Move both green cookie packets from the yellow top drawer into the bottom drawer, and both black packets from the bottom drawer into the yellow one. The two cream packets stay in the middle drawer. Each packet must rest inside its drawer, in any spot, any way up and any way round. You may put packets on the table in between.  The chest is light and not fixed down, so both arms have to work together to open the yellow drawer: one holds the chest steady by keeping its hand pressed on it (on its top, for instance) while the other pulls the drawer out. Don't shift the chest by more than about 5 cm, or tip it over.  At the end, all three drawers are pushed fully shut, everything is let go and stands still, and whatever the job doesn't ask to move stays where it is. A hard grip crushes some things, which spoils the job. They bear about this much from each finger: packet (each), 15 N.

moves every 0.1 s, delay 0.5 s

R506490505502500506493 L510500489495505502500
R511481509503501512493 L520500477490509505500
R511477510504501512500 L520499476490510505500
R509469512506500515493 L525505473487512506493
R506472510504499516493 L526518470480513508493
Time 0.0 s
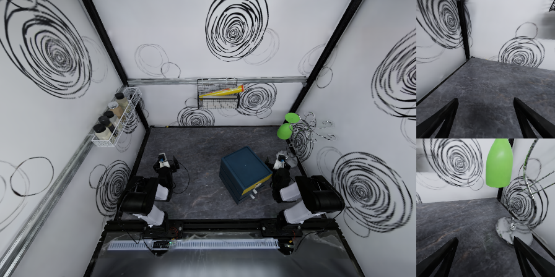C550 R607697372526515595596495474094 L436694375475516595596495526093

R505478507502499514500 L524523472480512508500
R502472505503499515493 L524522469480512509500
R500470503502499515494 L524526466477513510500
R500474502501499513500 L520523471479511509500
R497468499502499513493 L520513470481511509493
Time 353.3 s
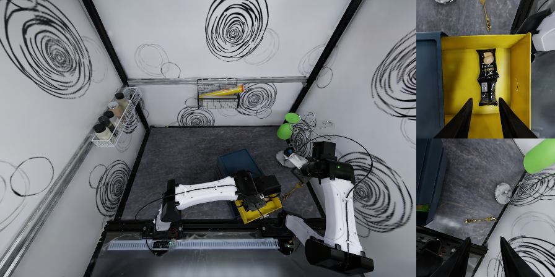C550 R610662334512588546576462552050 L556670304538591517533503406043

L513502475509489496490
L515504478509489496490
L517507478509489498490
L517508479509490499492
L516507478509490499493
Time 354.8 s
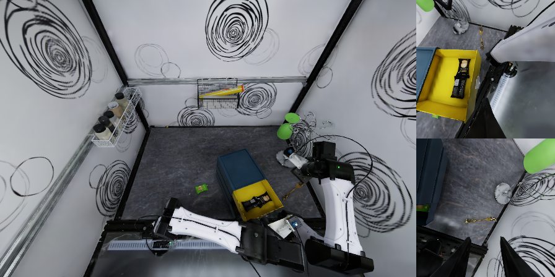C550 R610662334512588546576462552050 L563662277551575541546517413000

L506518503
L506507502499500497500
L506504501499501497500
L504505502
L503509502
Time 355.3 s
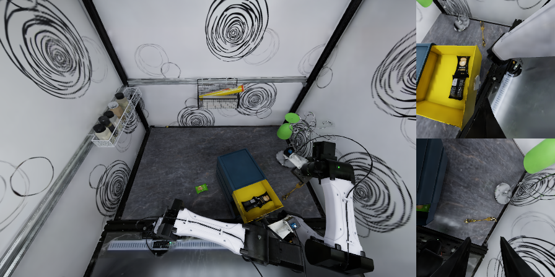C550 R610662334512588546576462552050 L563669278547576544546521414000

L502509502
L503508502
L503506501
L502503501
hold
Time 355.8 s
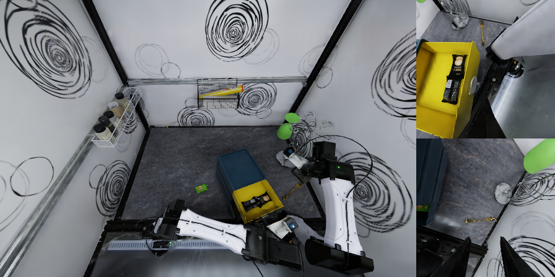C550 R610662334512588546576462552050 L565674278547576544547521414000

hold
hold
hold
hold
L500498500
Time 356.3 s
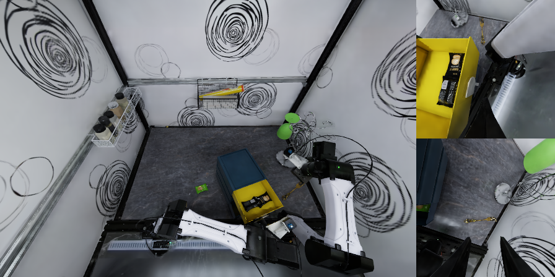C550 R610662334512588546576462552050 L565676278547576544547520414000

L500496500
L499496499
L499496499
L499496499
L500498499
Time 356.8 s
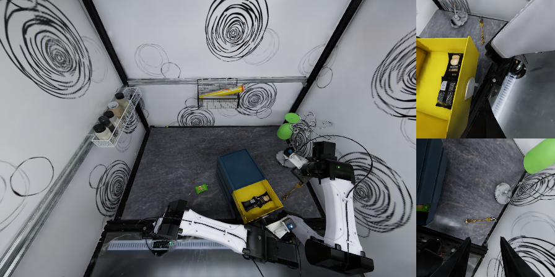C550 R610662334512588546576462552050 L565677279548576545547521414000

hold
hold
hold
L502502506
L505503512
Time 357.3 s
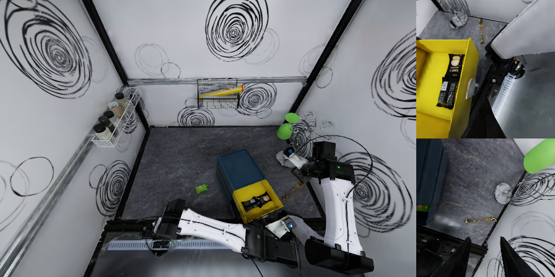C550 R610662334512588546576462552050 L565676279549576544546520414000

L507505518
L508507520
L506507516
L503506512
L501505508
L499503508
L499500509
L497498512
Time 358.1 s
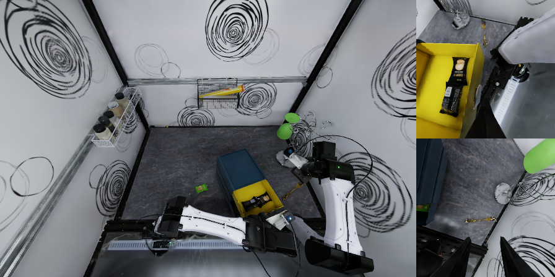C550 R610662334512588546576462552050 L567677285548576544548519414000

L496498516
L495499518
L495499518
L495499515
L496499512
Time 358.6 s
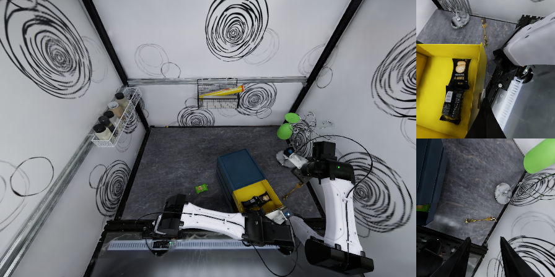C550 R610662334512588546576462552050 L567678288549576543546519413000

L498500507
L498500507
L498500508
L497500510
L497499510
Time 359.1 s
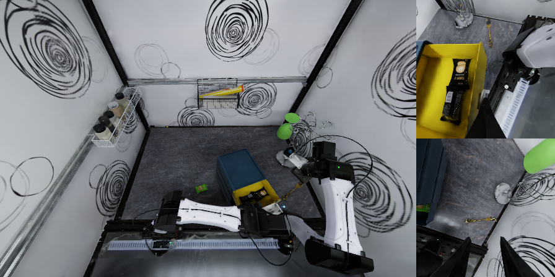C550 R610662334512588546576462552050 L565678294548576543547519414000

L499499507
L500500503
hold
hold
hold
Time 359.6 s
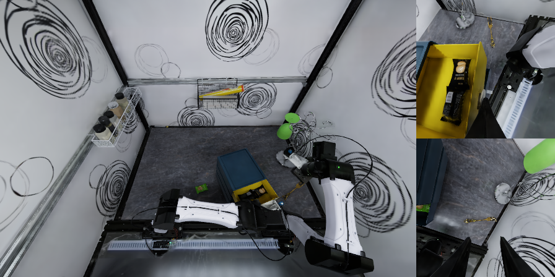C550 R610662334512588546576462552050 L564678297548576543546519414000

L498500508
L495500515
L492498521
L492497524
L493497523
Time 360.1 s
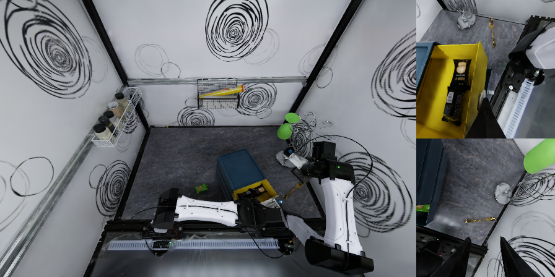C550 R610662334512588546576462552050 L564677298548576543546519414000

L494497521
L494497520
L495497519
L497497513
L499498509
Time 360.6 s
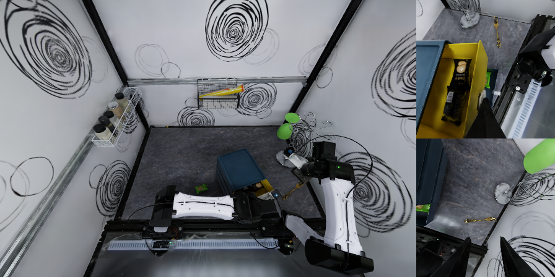C550 R610662334512588546576462552050 L561677304548576543547519414000

L499498506
L499498507
L498498508
L498498509
L498498509
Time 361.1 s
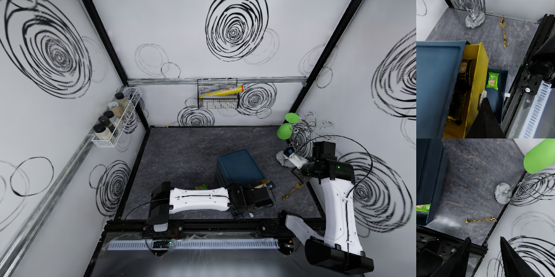C550 R610662334512588546576462552050 L558677312548576543547519414000

L498498508
L498498508
L499498506
L500498503
L501498502
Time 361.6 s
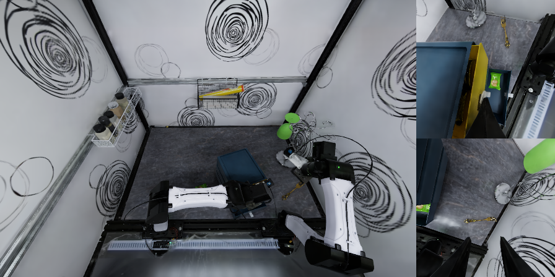C550 R610662334512588546576462552050 L557677315548576543546519414000

L501499501
L501499501
L501499501
hold
hold
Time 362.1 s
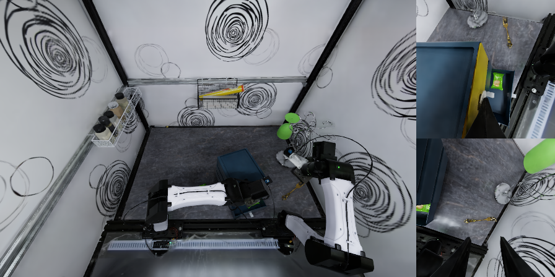C550 R610662334512588546576462552050 L556677317548576543546519414000

hold
hold
hold
hold
L502500494500501500500
L504500488500502500500
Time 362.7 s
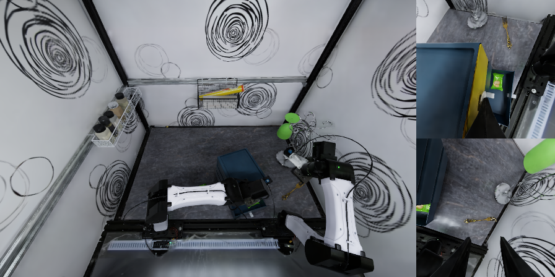C550 R610662334512588546576462552050 L557676317549576543546519413000

L506500481500504500500
L507500475500506500500
L508500471500507500500
L507500472500507500500
L505500477500505500500
L504500482500504500500
L503500487
L502500491
L500513492497500501500
L498525492494499503500
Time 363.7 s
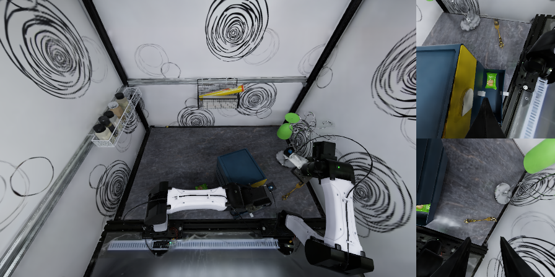C550 R610662334512588546576462552050 L559676310552576540541519411000

L496536492491497504500
L497540492489496504500
L500541493489497503500
L502543496490497503500
L504545499491497504500
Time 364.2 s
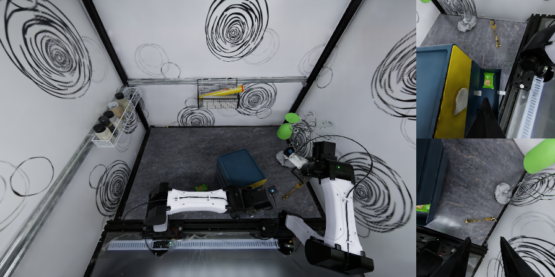C550 R610662334512588546576462552050 L559678307552576538539519410000

L504546499492497504500
L504545499493498504500
L503543499493498503500
L504533499495498502500
L504524498496499502500
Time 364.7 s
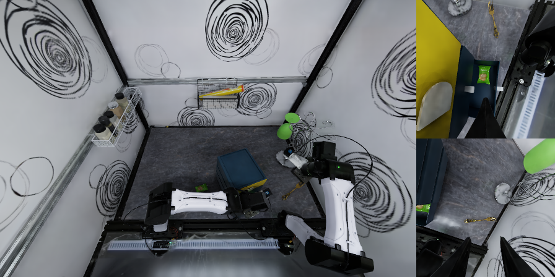C550 R610662334512588546576462552050 L557688306549581532541511409000

L504517497497499502500
L503519497497499502500
L501523498498499503500
L501528498498499504500
L500531498498499504500
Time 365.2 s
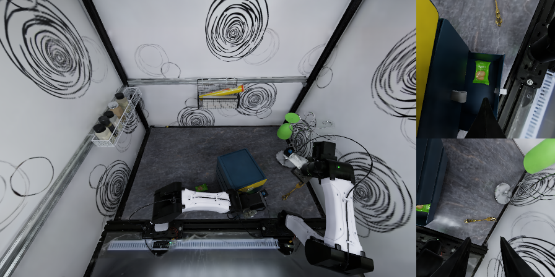C550 R610662334512588546576462552050 L557700307546584528543507410000

L500527498498499504500
L499525498498499504500
L500523499498499503500
L500524499498499503500
L499527498498499504500
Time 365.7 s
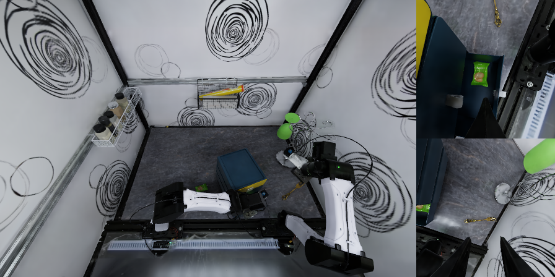C550 R610662334512588546576462552050 L558702307548583528543506410000

L499527498498499504500
L499526498498500504500
L499523498498500504500
L499520497498500504500
L499518497498500504500
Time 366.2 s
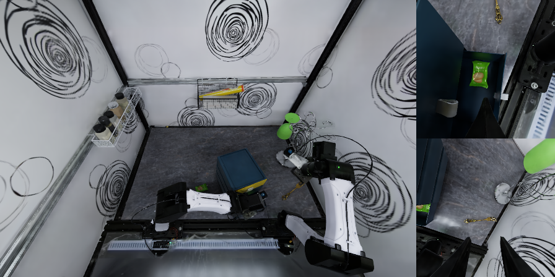C550 R610662334512588546576462552050 L558705307548583528543505410000

L499517497498500504500
L498518497498500504500
L498518497498499504500
L498515498499499504500
L498509498
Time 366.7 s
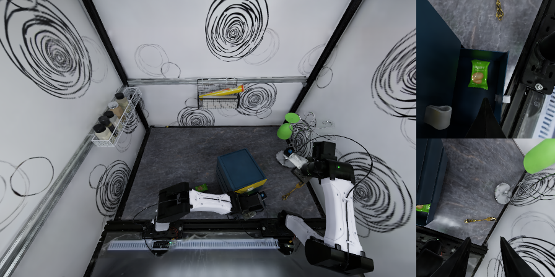C550 R610662334512588546576462552050 L558708307548584527543505410000

L499502498
hold
hold
hold
hold
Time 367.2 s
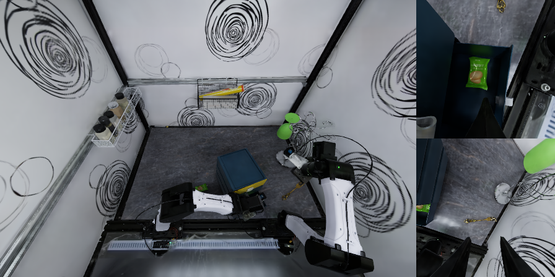C550 R610662334512588546576462552050 L558712307545585527543506410000

L500499497500501500500
L501499493500502500500
L502499489500503500500
L503499486500504500500
L503499484500504500500
L503499485500504500500
L503499483500505500500
L504499479499506500500
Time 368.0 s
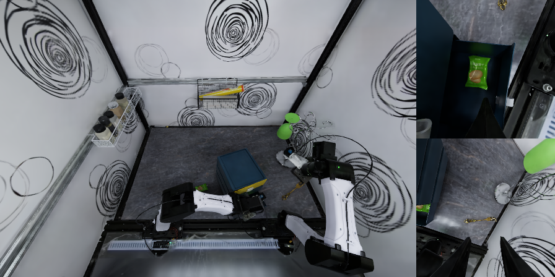C550 R610662334512588546576462552050 L558713307544586526543505410000

L504499476498507500500
L505500473497508500500
L505500472496508500500
L505500469496509500500
L504501471496508500500
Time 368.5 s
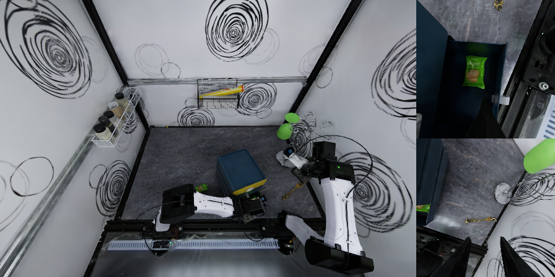C550 R610662334512588546576462552050 L558712305544585528542508410000

L503501478496506500500
L502501482496505500500
L502501483496505500500
L501501484496505500500
L502501484496505500500
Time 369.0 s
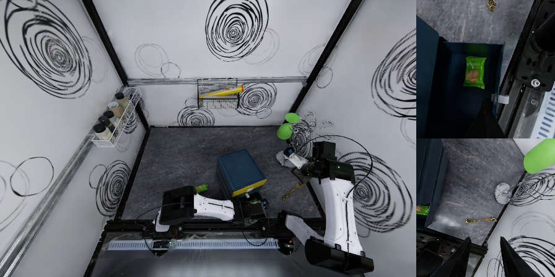C550 R610662334512588546576462552050 L559712301546585528539509408000

L501501484497505500500
L501501485497505500500
L501501485497504500500
L501501486497504500500
L501501488497504500500
L500501492498503500500
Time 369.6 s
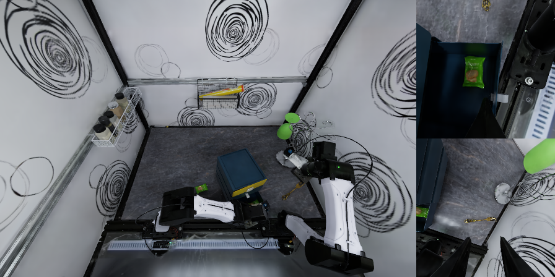C550 R610662334512588546576462552050 L560712299546585527538508408000

L499501497
hold
L498501502
L498500502
L499500503
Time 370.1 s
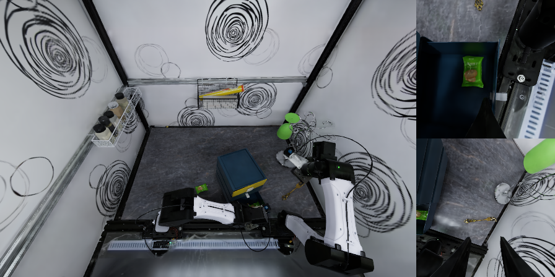C550 R610662334512588546576462552050 L560712296547585523534506406000

L501498503
L501497503
L501497503
L501498503
L501498502
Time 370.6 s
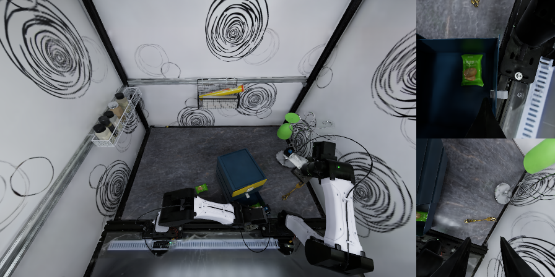C550 R610662334512588546576462552050 L560713294547586521533505406000

L500490503500498500500
L498483504
L494473504498498500514
L493462503497498498506
L488452501495499497506
L483450499494501496500
L472461496495500498513
L463474495496500500510
L456489493497499503506
L453499491497499505511
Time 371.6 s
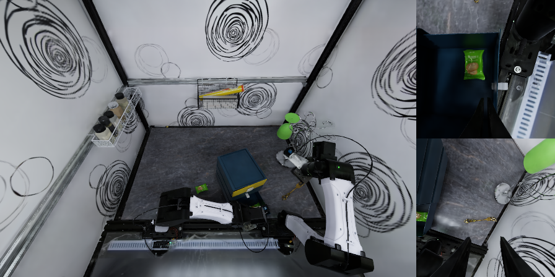C550 R610662334512588546576462552050 L556709294545587520533504406007

L454500490498498504510
L455498487498498503506
L454496489498498502510
L454496493499497502510
L454497496499497502506
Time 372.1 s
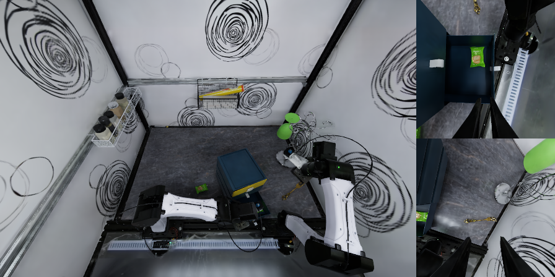C550 R610662334512588546576462552050 L545696292548586515531499405020

L454500503500497503508
L454502511500497504508
L456503516500497505505
L457504522499497506507
L458506525499499506506
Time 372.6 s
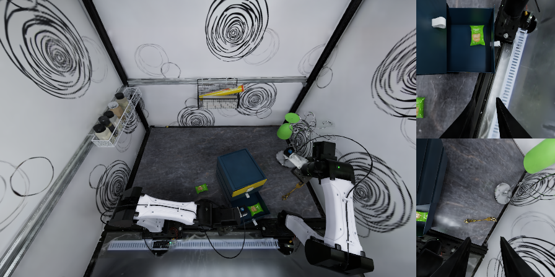C550 R610662334512588546576462552050 L527695287547588512530497405037

L460507525499500506500
L462508526499502507500
L465508527498503507500
L471508523498504506500
L475509524498505506506
